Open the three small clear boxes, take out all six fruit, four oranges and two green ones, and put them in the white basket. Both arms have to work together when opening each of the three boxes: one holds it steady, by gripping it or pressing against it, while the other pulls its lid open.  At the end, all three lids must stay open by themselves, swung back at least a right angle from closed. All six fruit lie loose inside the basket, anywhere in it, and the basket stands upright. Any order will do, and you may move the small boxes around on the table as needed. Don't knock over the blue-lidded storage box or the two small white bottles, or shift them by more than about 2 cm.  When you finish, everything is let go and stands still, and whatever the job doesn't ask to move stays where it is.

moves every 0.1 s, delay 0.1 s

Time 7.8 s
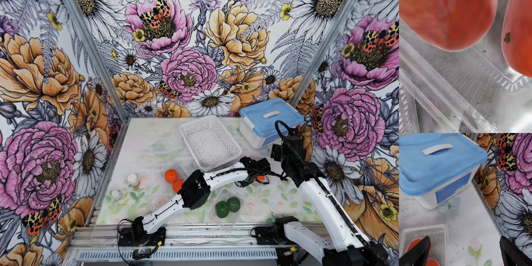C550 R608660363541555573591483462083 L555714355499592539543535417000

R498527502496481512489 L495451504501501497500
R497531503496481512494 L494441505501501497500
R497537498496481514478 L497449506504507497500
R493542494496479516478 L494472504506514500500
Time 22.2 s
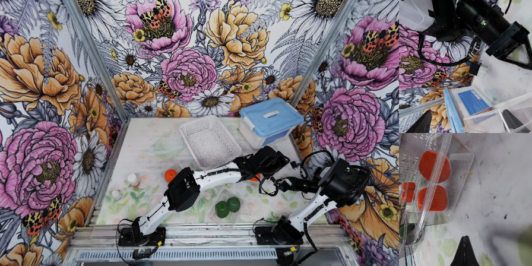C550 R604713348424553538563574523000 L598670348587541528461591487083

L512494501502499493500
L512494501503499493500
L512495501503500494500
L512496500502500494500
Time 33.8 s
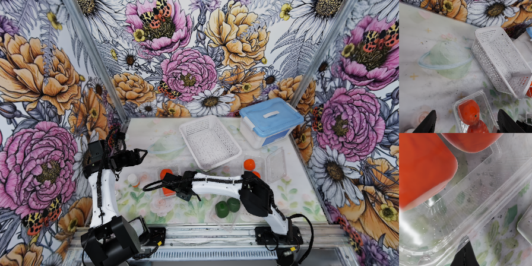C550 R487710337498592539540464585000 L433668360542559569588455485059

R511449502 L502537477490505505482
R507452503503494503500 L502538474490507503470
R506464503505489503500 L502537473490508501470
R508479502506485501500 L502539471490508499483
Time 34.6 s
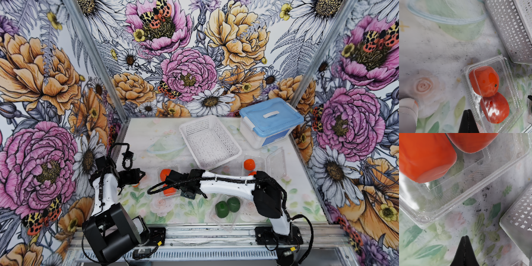C550 R490701337491590543523460589000 L434694345548573549587452487000

R494483504510481506508 L520531471494509491500
R495484503510481506505 L522529472494509489500
R495484503509482505504 L522525476496508489500
R495484504509483505506 L521520481498506490500
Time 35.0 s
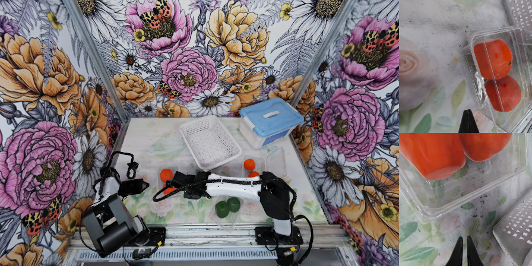C550 R489700337482586547509454588009 L439707336557573538582444487000

R494484503508485505500 L519515485500505491500
R496485502506487505500 L516510489501504492500
R496486501505489505500 L514507492501503493500
R497486501504491505500 L512504493501503493500
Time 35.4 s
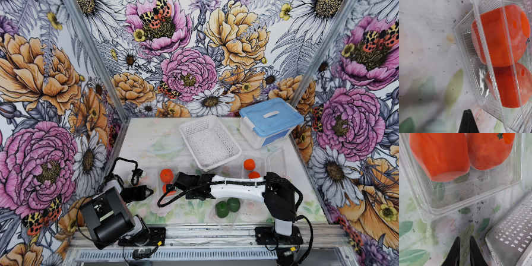C550 R488699338475584549499449586013 L443713332562571534578439486000

R497487500506486505508 L510500496501502494500
R497487500508481506509 L508497498501502495500
R497487500510476506514 L507494498502501495500
R494484501511473507509 L507494498502501495500
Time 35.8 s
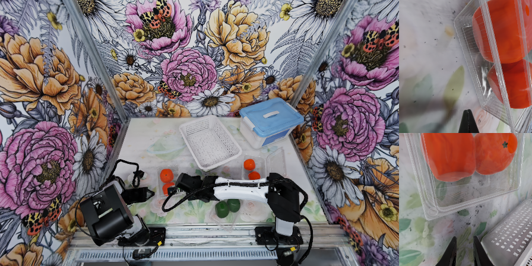C550 R489700337468581549487445582025 L443715331562571533578439485000

R491482502511472508514 L508494497501501495500
R489481502512471509510 L508494497501501495500
R489481501512471509515 L507494497500501496500
R489482499513470509510 L505495497500500496500
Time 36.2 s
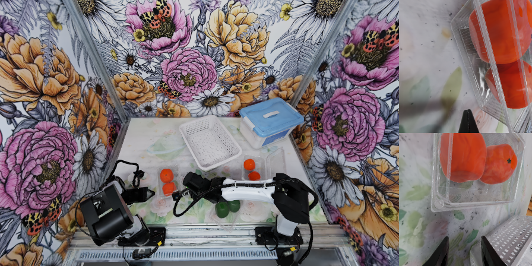C550 R489700338455576547469437572043 L444714331564569534576437483000

R490482498513470509517 L504497498
R490481498513470509512 L502498499
R490480498513469510519
R490479497514469510513
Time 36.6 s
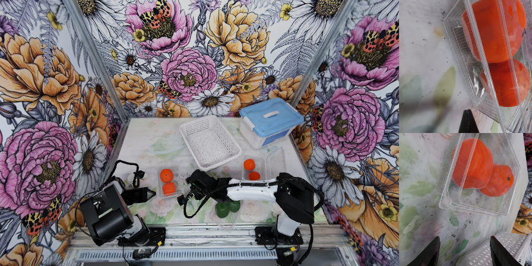C550 R488701339442571540455431556066 L446713331566567534574435483000

R490480495514469510519
R490480493514468510513
R490480493514468511507
R491481493513468511500
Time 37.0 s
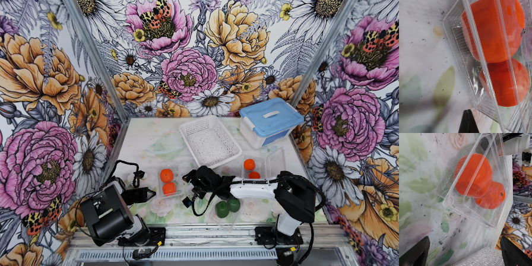C550 R486700339430564531446424536084 L446713331566567534574435483000

R490484492512470511500
R489488491510472511500
R489493490508475509500
R493497490505481507500
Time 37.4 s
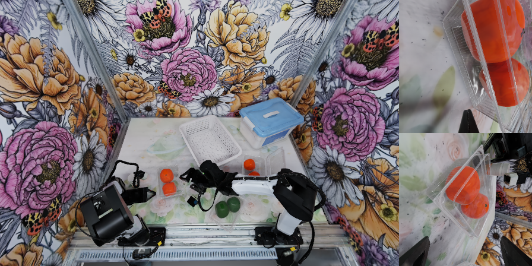C550 R483697339420556519446417516084 L446713331566567534574435483000

R496495491504487505500
R497491494503491505500
R499492496502494505500
R499492497501495504500
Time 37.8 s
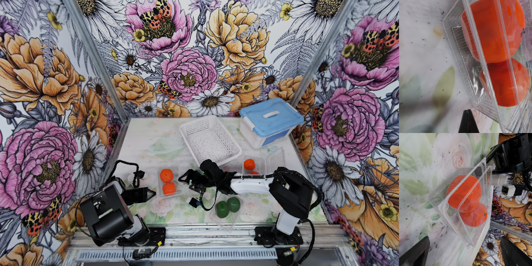C550 R482697338418555513446417510084 L445713331566567534574435483000

R500493497501496504500
R501495497501497503500
R501496498500498502500
R502498498
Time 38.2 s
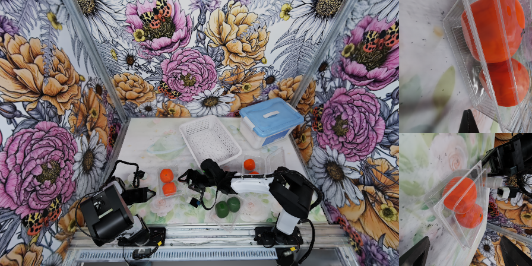C550 R482696337416552511448415508084 L445713331566567534574435483000

R502498499
R502499499
R501498500
R500497500
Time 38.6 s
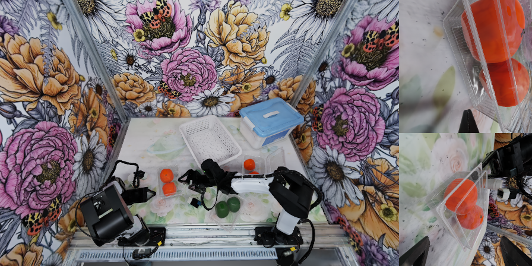C550 R482697337416553510448415508084 L445713331566567534574435483000

R500496500
R500497500
R500498501
hold
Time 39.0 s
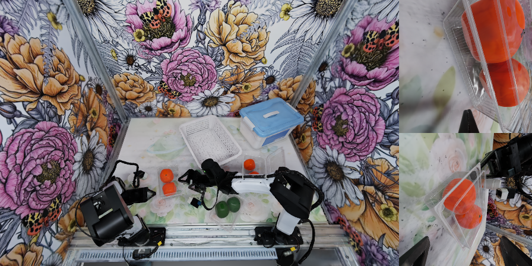C550 R482696337415552510449415508084 L445713331566567534574435483000

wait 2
R496501501 L503500501
R493501501 L505500502
R491500501 L507500502
R488500502 L509501503
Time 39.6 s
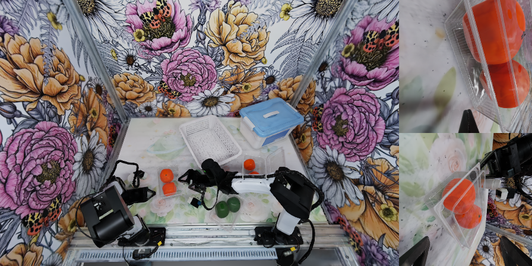C550 R482695337415552510449414507084 L446713331565567535575436484000

R486501504 L510501503
R486505503 L509500504
R489509501 L507499504
R492511499499501497500 L504499503
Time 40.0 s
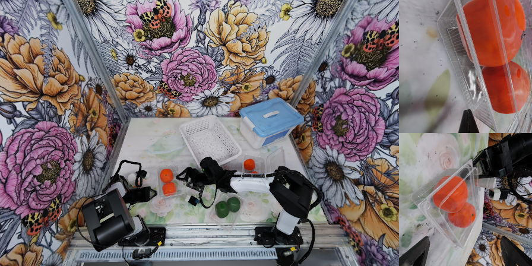C550 R479693339414550511450413507084 L448713332565568534575436484000

R494510499 L503500502
R494509500 L503500501
R494509500 L503499501
R494509500 L503499501
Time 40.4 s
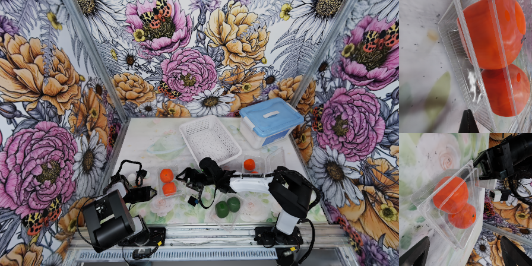C550 R479694339414550512450414507084 L448713332565568535575436485000

R496508499 L503499500
R498505499 L502499501
hold
hold
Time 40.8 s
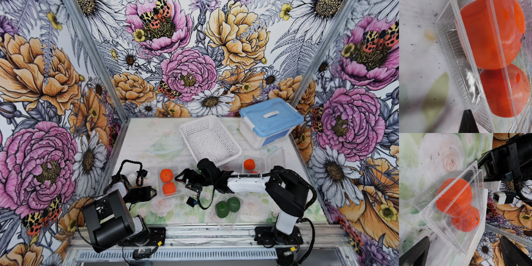C550 R478696338416552512448415508084 L449713332565568534575436484000

hold
hold
hold
hold
